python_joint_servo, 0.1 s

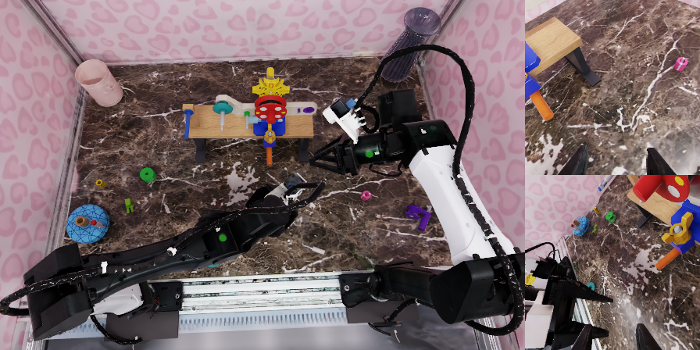R joints 6 81 71 -60 -58 -23, 272 -135 244, 8 86 -50, 66 -42 -62, 36. L joints -68 86 54 -6 -21 -8, 211 -68 160, 58 -55 -60, -73 -68 -9, 46. Camera 5 -2 879, 34 -1 -94, -4 -100 0
right.servo_j([0.098, 1.413, 1.239, -1.046, -1.008, -0.396])
right.gripper.move(0.036)
left.servo_j([-1.181, 1.496, 0.947, -0.109, -0.362, -0.132])
left.gripper.move(0.046)

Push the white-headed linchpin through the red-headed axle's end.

right.servo_j([0.099, 1.417, 1.231, -1.043, -1.003, -0.404])
left.servo_j([-1.155, 1.504, 0.872, -0.026, -0.093, 0.048])
